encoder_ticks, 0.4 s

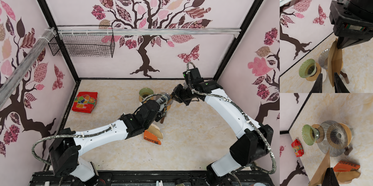R joints 21 90 87 -54 -13 57, 359 -131 246, 43 40 -81, -40 -72 -57, 1. L joints -59 85 64 0 -26 12, 301 -46 272, 81 -48 -33, -58 -73 -36, 18. Camera -152 57 885, 65 0 -76, 0 -100 0
2284,3071,3042,1436,1902,2693,1,1381,3015,2773,2044,1755,2187,18

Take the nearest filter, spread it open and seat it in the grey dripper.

2274,3068,3055,1454,1910,2696,0,1386,3050,2793,2076,1767,2197,17
